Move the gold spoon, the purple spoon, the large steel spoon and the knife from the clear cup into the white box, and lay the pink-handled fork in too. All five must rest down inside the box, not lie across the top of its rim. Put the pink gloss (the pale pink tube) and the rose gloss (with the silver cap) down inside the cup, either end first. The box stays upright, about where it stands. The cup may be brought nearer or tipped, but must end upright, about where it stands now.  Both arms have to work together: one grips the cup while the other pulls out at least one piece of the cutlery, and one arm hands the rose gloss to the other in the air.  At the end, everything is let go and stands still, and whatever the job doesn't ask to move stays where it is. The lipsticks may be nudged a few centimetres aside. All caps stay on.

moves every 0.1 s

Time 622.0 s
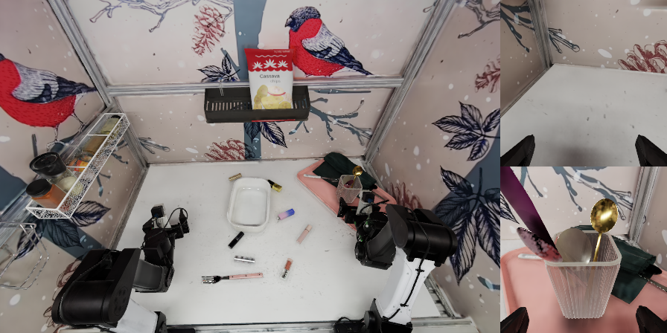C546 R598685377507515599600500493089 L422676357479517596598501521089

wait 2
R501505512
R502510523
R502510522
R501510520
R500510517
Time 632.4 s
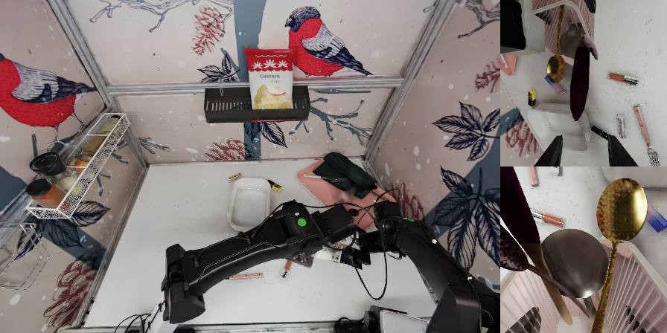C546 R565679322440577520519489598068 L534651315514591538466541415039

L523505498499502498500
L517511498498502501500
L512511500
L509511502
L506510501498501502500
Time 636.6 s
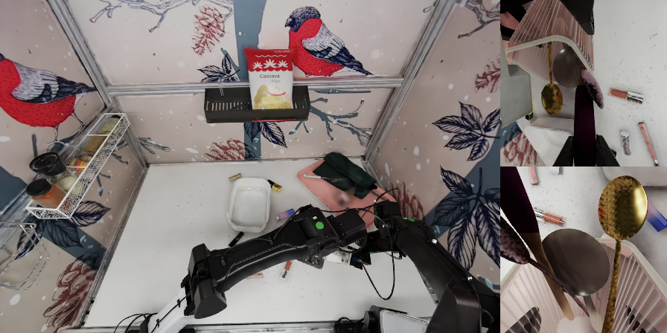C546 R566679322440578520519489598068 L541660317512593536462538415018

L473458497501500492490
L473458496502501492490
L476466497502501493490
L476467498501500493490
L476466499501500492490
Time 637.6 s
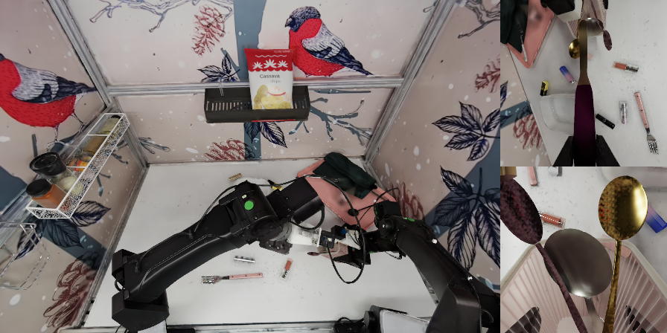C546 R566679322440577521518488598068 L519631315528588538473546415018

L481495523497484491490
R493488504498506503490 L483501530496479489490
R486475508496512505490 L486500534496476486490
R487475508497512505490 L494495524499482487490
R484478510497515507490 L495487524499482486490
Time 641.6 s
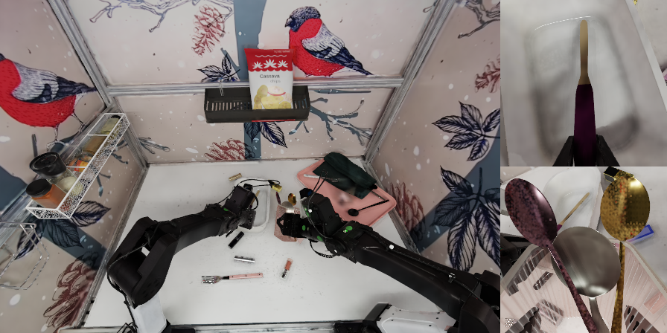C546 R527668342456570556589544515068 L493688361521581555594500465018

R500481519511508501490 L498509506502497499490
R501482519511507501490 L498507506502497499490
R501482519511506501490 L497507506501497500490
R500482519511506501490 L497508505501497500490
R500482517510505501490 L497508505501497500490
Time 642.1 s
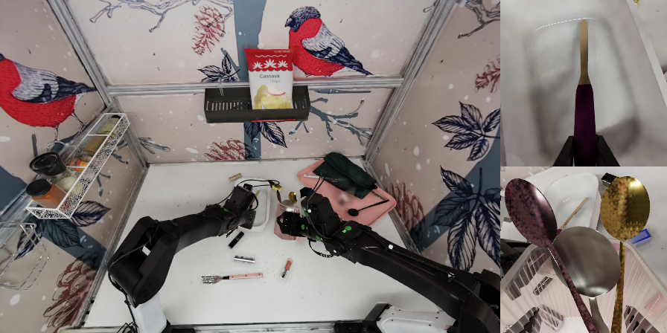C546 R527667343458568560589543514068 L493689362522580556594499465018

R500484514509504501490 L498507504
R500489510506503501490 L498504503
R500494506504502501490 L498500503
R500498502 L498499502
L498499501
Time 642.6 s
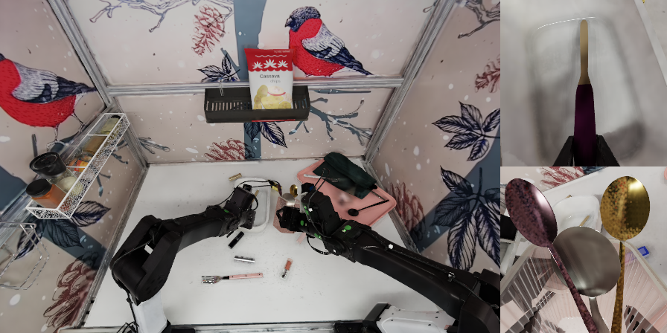C546 R527663347459563566589543514068 L493690363521580557594499467018

R500502499
R500503498
R501503498
R501503498
R501503498
R501503498
R501503498
R500503498
R501503498
R501503498
R500503498
R501502498
R501502499
hold
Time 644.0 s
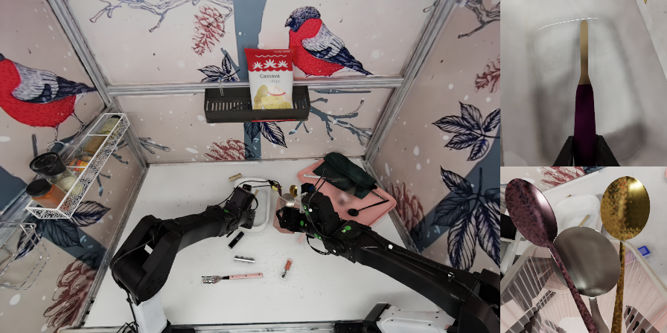C546 R526663347459563566589544514068 L493690363520579557595500467018

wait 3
L500500500500500500519
L500500500500500500519
L501500500500500500517
hold
hold
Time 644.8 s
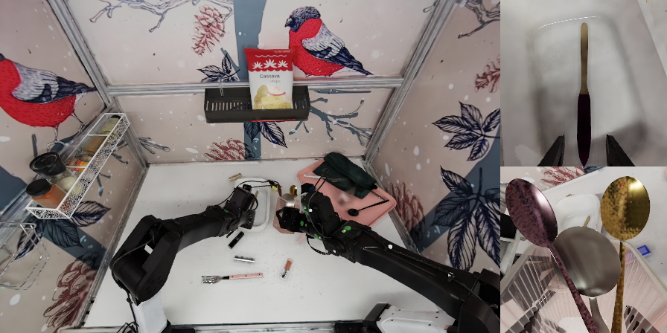C546 R526663347459563566589544514068 L493690363520580557595500467035

hold
hold
hold
L497486494500501500500
L494473488500502500500
L493469487
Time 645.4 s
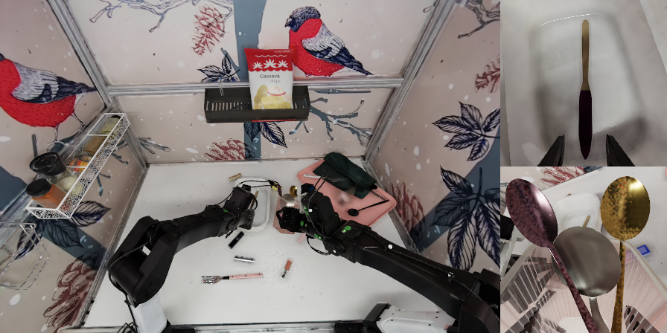C546 R527664346459563566589544514068 L491688361520580556595500467035

L490466478502504499500
L487474469501506499500
L487485469499506500500
L488490465499507500500
L489493463500508500500
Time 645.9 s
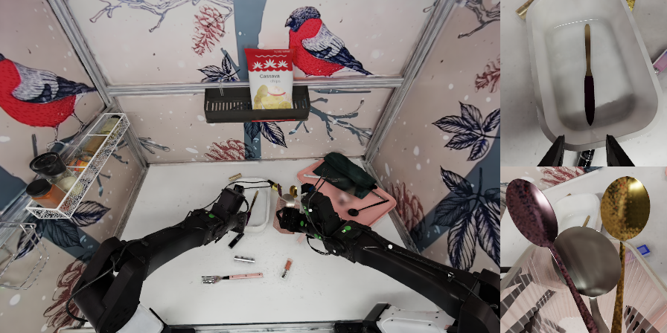C546 R527664346459563566589544514068 L485679352522579558594500465035

L490497464499508500500
R488498508 L495495466500509499500
R475496517 L501495467501509498500
R465494526 L501499463501510499500
R469490524 L502498472500508499500
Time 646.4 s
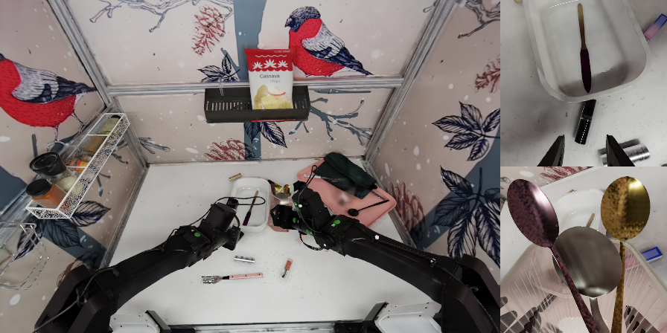C546 R520665350459565563589543514068 L482678339526578556591500458035

R470487525503501501490 L506497474501508499500
R468486527503502501490 L510498472500509499500
R461487532503502501490 L512501464500510499500
R469491524 L509499473500507499500
R472493523 L513499477501506499500
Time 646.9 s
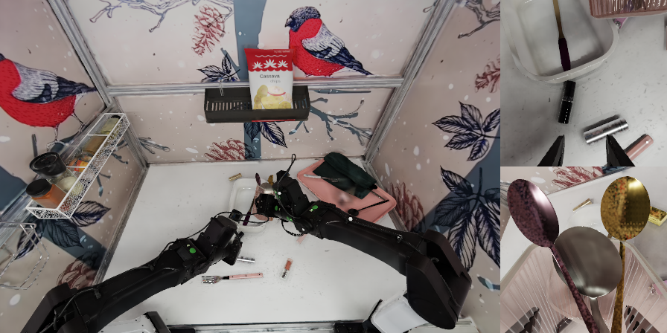C546 R508662358457564564589543516068 L485678329533578554586499449035

R471493524 L517500479501505499500
R463492530 L522501475501506499500
R470494523 L516499482501503499500
R473505520 L521497485501502498500
R474515520499503499490 L528498486501503498500
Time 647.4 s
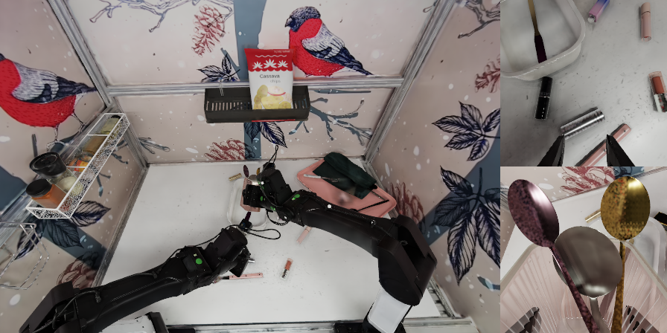C546 R497660366457563565588544516068 L492679320536578551582500442035

R474518521498503499490 L530498486501504498500
R481526515493502502490 L537500489502504498500
R490529508489502505490 L541499492503503496500
R495523505489501506490 L538497495503502495500
R496524505486501507490 L539501496503502495500
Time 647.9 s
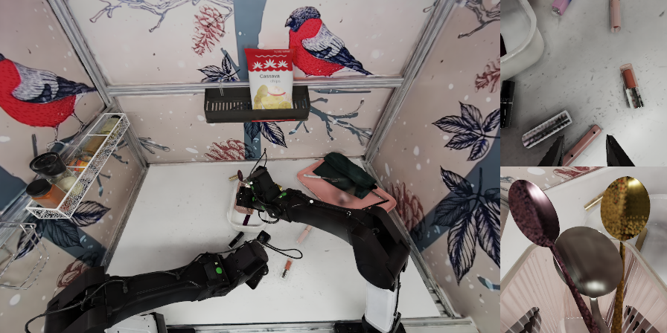C546 R492669369457568559588546512068 L503683314538579548577502436035

R498527507484501508490 L541504497503502494500
R497523507485501507490 L538504497503502495500
R496527505483501508490 L527500499503501495500
R495529503480500509490 L517492503503499494500
R495525503479500510490 L512488505503499494500
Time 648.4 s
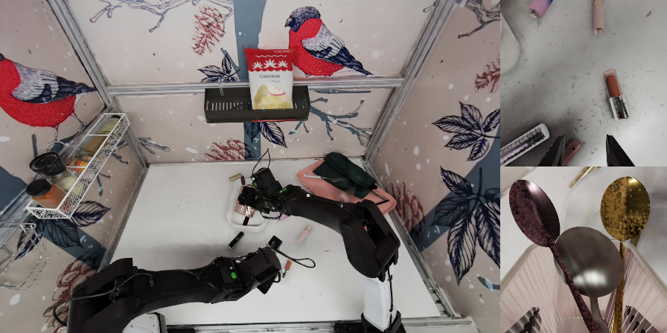C546 R492679371451575545583555499068 L512687313540578548575502434035

R497522504477500510490 L511490503502499495500
R497515503477500510490 L510491503502499496500
R496511502477499510490 L509492502502499496500
R497510499476499510490 L508493502501500497500
R498512497475498510490 L505497500
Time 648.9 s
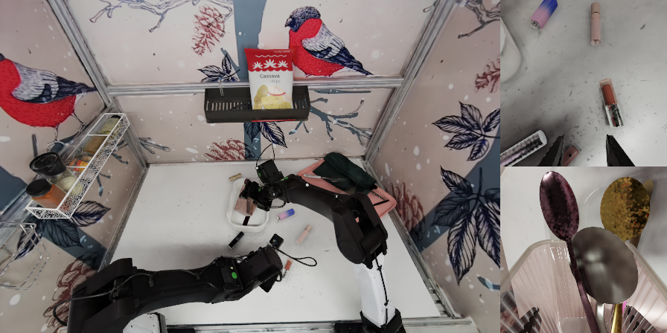C546 R493682375443577528576563484068 L514685313543576550576500435035

R499512495474498509490 L502499500
R499511494473498509490
R499507493473498509490 L500502499
R498505491473498510490
R499504489472498510490
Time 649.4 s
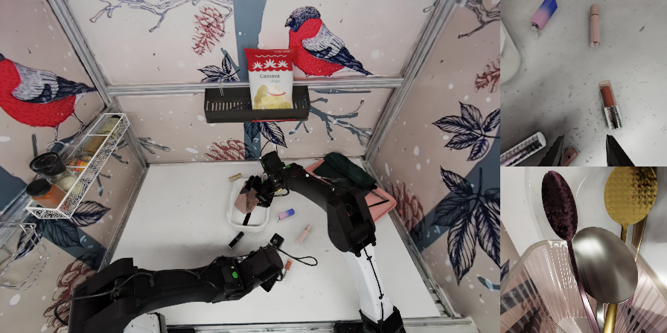C546 R493682378434575510569565469068 L514685314543576550576500435035

R499504488471498509490
R498502484471498509490
R497500479470498509490
R496499471470498509490
R494498469470498510490
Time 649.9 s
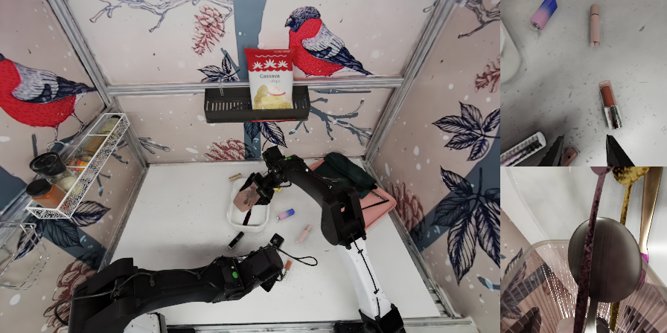C546 R492678376427568492563563454068 L514685314543576550576500435035

R492500464472499509490
R490500463474499508490
R489500462476499507490
R488492463479499506490
R486478466485499507490
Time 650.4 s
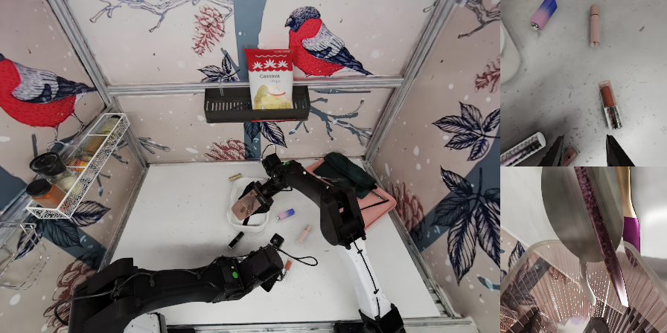C546 R490681367423560478559553439068 L514685314543576550576500435035

R486469469489499506490
R489469473491499505490
R493475481493499505490
R495480484493499504490
R496485484493498503490
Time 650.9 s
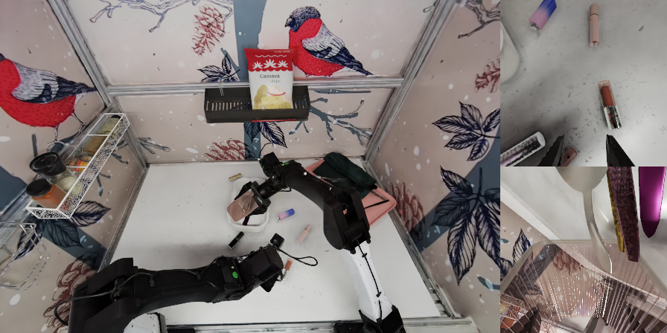C546 R487675363421556476557553437068 L515685314543576549576500434035

R496485483493498502490
R496483482494498502490
R496480481494498502490
R496480481494498502490
R497483482494498502490
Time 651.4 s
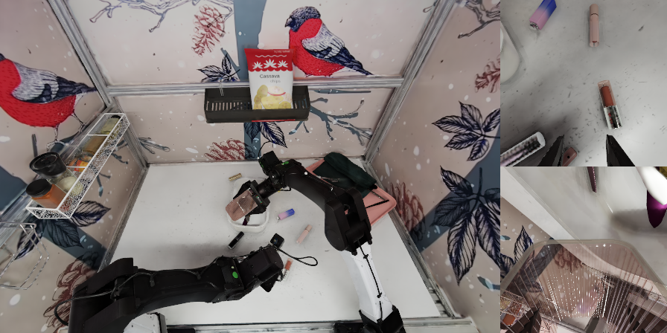C546 R486671361420556476556554437068 L515685313543576549576500434035

R498488483494498501490
R499492484493498501490
R499494485493498501490
R499494485493498501490
R499494485493498501490
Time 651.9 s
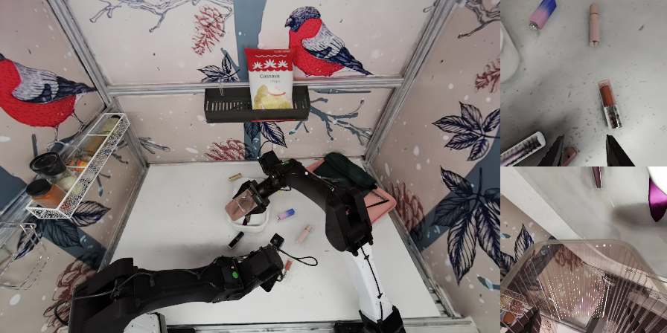C546 R486670360420555475556553437068 L514685313543576549576500434035

R499494487494498501490
R499495490496499500490
R500496495
R501499498
hold
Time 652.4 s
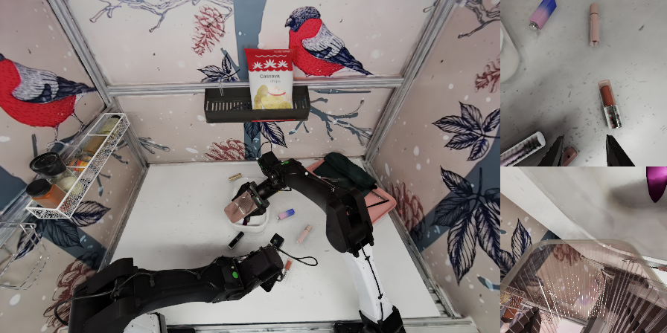C546 R485669357420554472557551435068 L514685313543576549576500434035

hold
R500501502
hold
R500501502
R500501502
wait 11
R500502501
R500502500
R501502500
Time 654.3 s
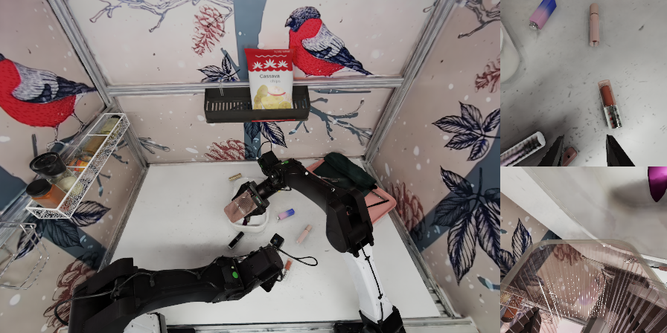C546 R485668357420554472557551435068 L514685313543576549576500434035

R508490499505497498490 L500500500500500500511
R515478497510493496490 L500500500500500500511
R523480495517489494490 L500500500500500500506
R529489491520486493490
R537503488521485490490
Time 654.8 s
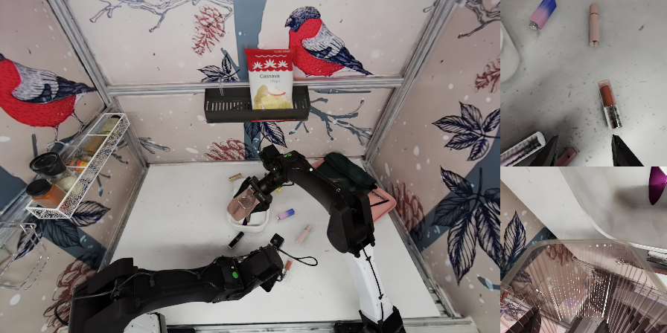C546 R488662357424559473563557447068 L514685313543576549576500434045

R540504489522485490490
R540502489524484490490
R539500490525483491490
R538501491526483491490
R537502492526483491490
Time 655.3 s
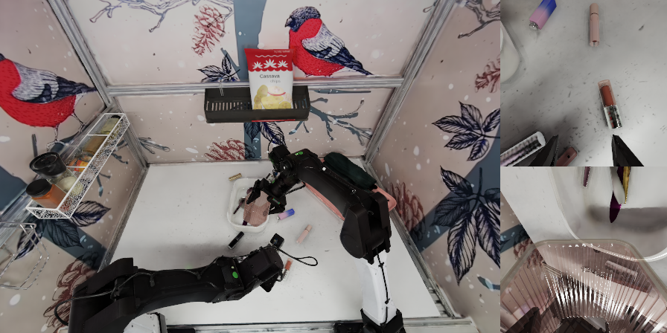C546 R502663352436574480577560479068 L514685313543576549576500434045

R537503493526483490490
R536502495527483491490
R536502497527483491490
R536502498527483491490
R535502499527483491490
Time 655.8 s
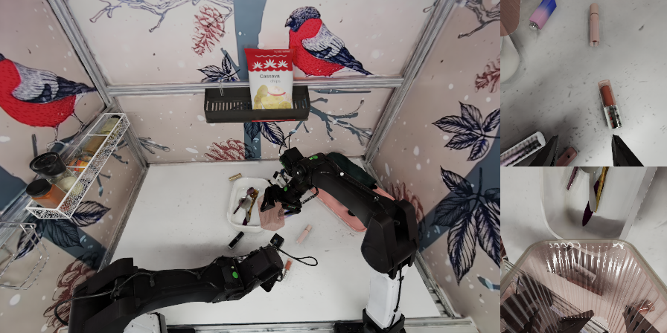C546 R514664348447584492584554511068 L514685313543576549576500434045

R535503499527483491490
R535503499527483491490
R534502500528483491490
R534501501528483490490
R533501502528483490490
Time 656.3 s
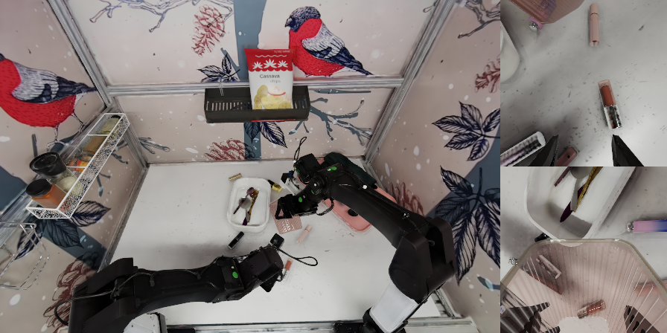C546 R525665345455589506583540538068 L514685313543576549576500434045

R533501503528483490490
R533502503527483490490
R533502503527483490490
R532501503528483490490
R532501502528483490490
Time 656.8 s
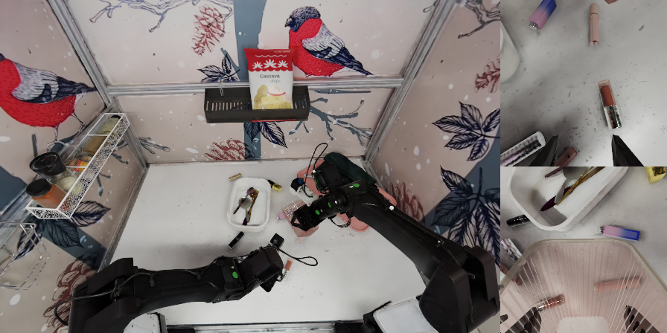C546 R539666342460588527575514564068 L514685313543576549576500434045

R531500503528483491490
R530499504528483490490
R530500504528483490490
R529499503528482490490
R529499503528482490490
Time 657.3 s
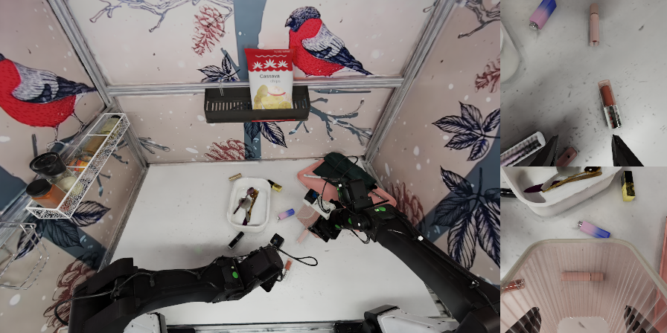C546 R552667341463581545563486577068 L514685313543576549576500434046

R525498503527482491490 L511500510
R521498502526482492490 L522500520
R513497502521484494490 L523501522
R513497501520484494490 L524502526
R514497501521483494490 L524502528
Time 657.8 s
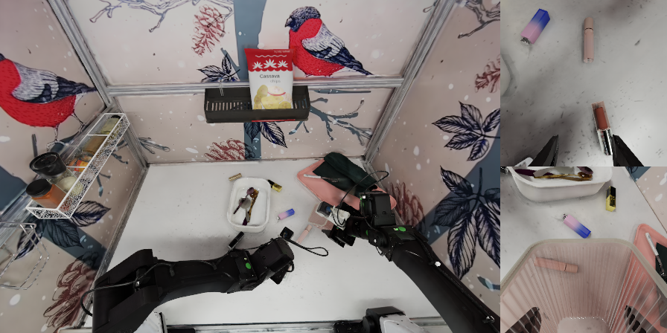C546 R562667340462571559548461579068 L523684319544576549575499434046

R513499500518486494490 L522501526
R512498498519485494490 L522503526
R512497498521483494490 L522505527
R511498498519485495490 L520505524
R511498497519485494490 L520506525500502502500
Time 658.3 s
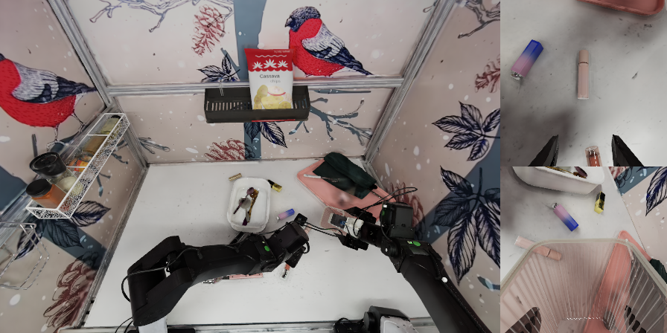C546 R571667339459562567536443574068 L535683330545574550575498434046

R508497497519484495490 L517507523499502503500
R509498496518484495490 L518507524499501503500
R504499497514487496490 L510508517499501503500
R500499497513488497490 L506509513499501503500
R500500497511489498490 L504509512499501503500
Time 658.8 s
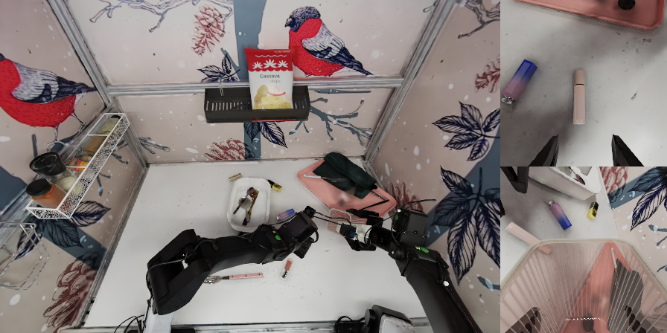C546 R576667339454553571524430567068 L542683336546574549575498433046

R503502496510491498490 L506508514499500503500
R502502497509492498490 L505508514
R499504497507492499490 L503509511499500503500
R499505497506493500490 L501510510499500503500
R500505497505493500490 L501510510499500503500
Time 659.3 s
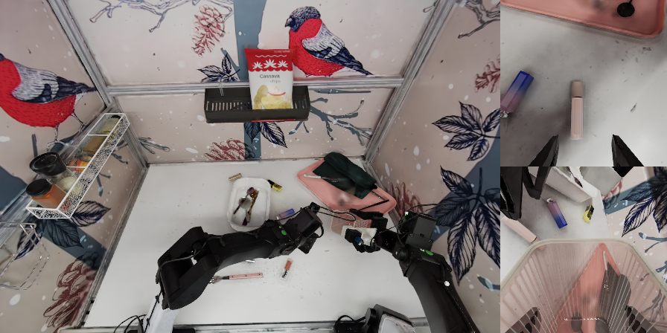C546 R578666339452548573517423561068 L546683340545574549575499433046

R500505496505494500490 L501509511
R500505496504494500490 L501509511
R498505496503495501490 L499509508
R497506497502496502490 L496509506
R496506497501497502490 L495509505
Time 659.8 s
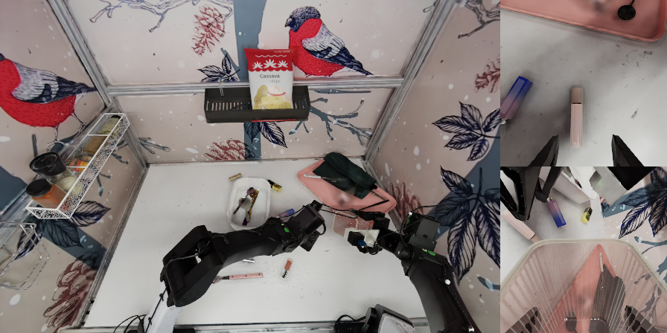C546 R580665339450546574514420559068 L548683341545575549575499433046

R496506497500497502490 L495509505
R497506497500498502490 L496508505
R497506497500498503490 L496508505
R497506497 L496507505
R498503499 L497505503
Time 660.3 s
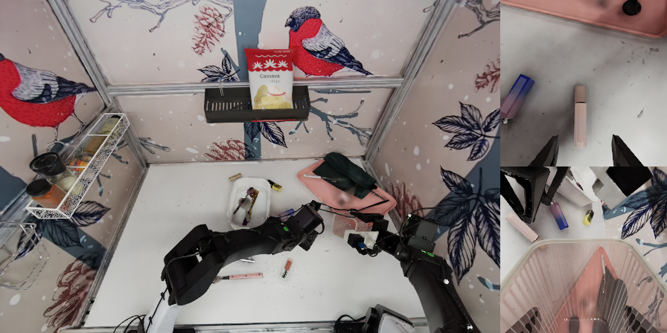C546 R579667338448545573515421559068 L547685342544576549575500434046

L499502501
hold
hold
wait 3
L500515501
L499526503
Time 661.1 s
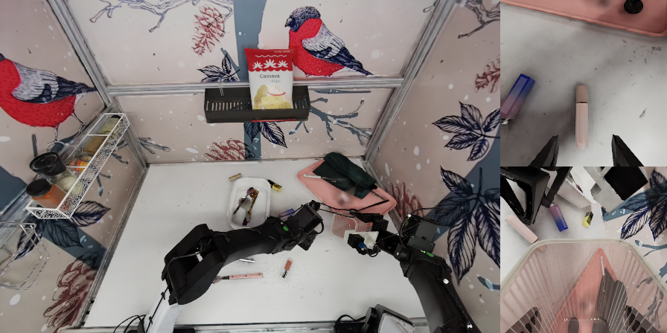C546 R579667338447544573515420559068 L546685343544576548575500433046

L499531503
L497533502500499500500
L498526503
L500519503
L501513503
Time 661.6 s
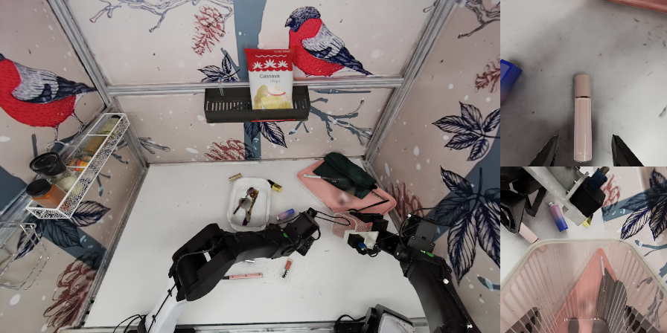C546 R579667338447544573515420559068 L546697343543577548574500433046

L500511503
L499511503
L498513502
L497514501
L496515501
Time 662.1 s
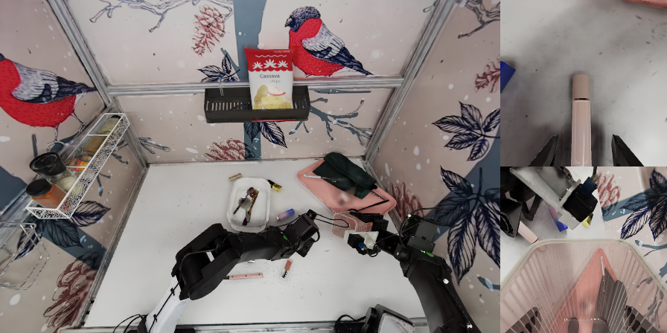C546 R579667338447544573515420559068 L547700343544576548574500433046

L496514501
L497511501
L497508501
L497505501
L496505501
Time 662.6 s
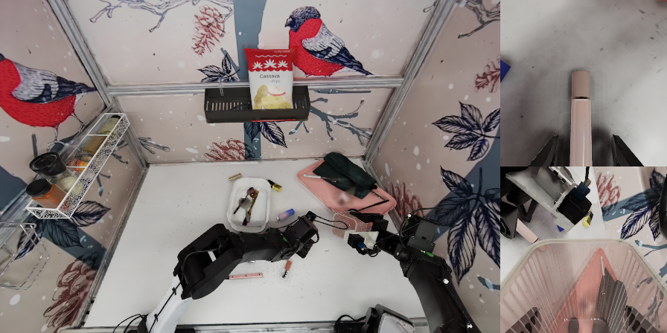C546 R579667338447544573515420559068 L547702343544576548574500433046

L496505501
L496504501
L498502501
hold
hold
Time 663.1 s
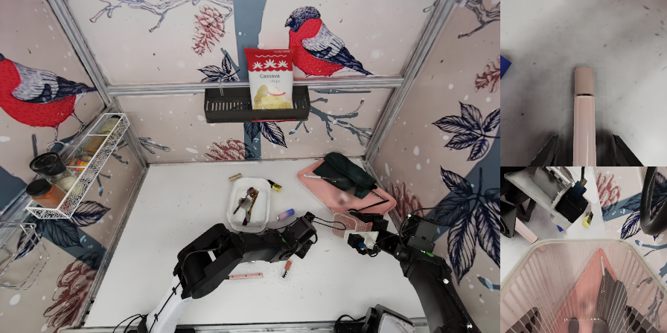C546 R579667338447544573515420559068 L546703343544576549575500434046

hold
L499500500500499501462
L499500500500499501462
L499500500500499501480
L500500500500499500491
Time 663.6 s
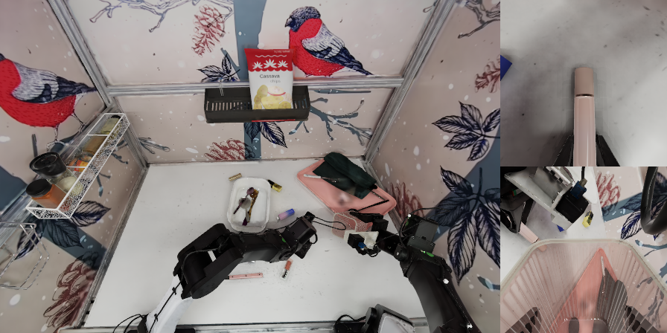C546 R579667338447544573515420559068 L546703343544575549575500434018

L500500500500500500491
L500500500500500500491
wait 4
L498485498496500499490
L497471497493500498490
L496460495491500498490
L493452492485501495490
L493444490481501491490
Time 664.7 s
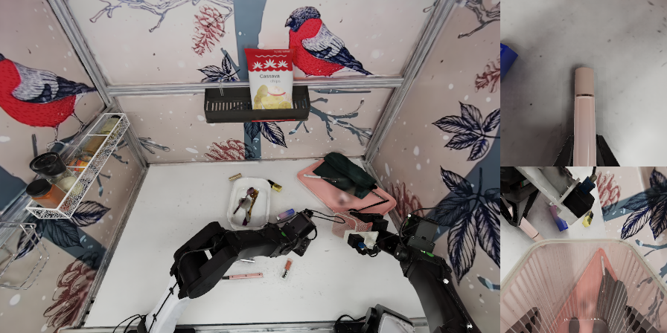C546 R579667338447544573515420559068 L543699342542581541576494435018

L494441488477501488490
L494442485475501487490
L494445481474502487490
L493448477473502487490
L493448476472503487490
